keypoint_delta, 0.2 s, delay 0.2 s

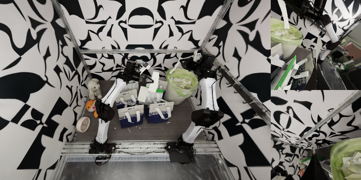R 361 429 639, -43 22 88, 67 73 14, 0. L 124 490 474, 96 11 -27, -16 -59 -79, 0. Camera 893, 1 78 63, 100 -1 0

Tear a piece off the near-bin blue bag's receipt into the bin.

R533559517561596483559584469 L498499499502502506501497499
